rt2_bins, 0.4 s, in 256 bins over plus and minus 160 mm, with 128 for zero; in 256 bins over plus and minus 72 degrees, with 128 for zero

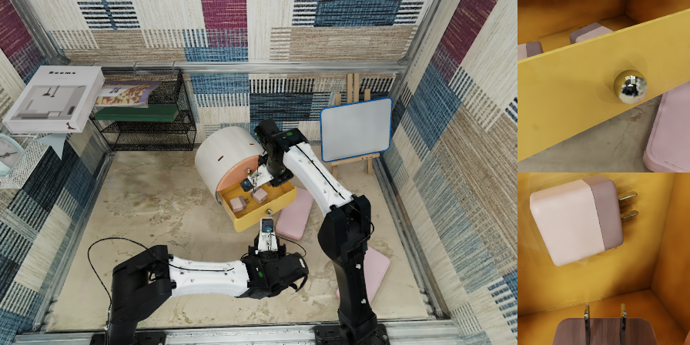R 438 -107 180, 31 6 -95, 81 50 30, 41. L 264 -77 129, 94 1 -35, 1 -100 -1, 21. Camera -112 -45 889, 63 -2 -78, -3 -100 0

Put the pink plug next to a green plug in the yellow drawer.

0 138 132 116 128 131 128 189 128 128 128 128 128 128 198
